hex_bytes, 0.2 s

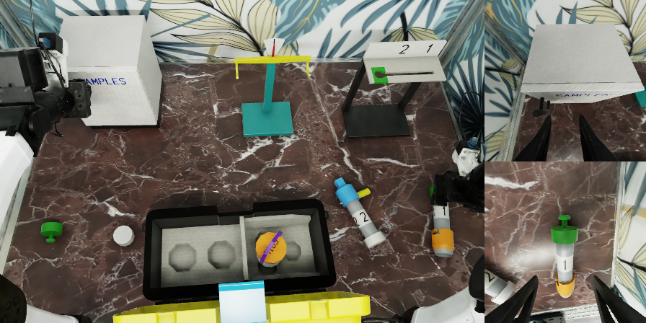R 458 765 285, 4 100 2, 98 -4 -19, 76. L -332 607 469, 0 65 76, 100 0 0, 39. Camera 843, 0 89 45, 100 0 0

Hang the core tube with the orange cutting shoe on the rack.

7FC80880380080080031680080080080080080093B
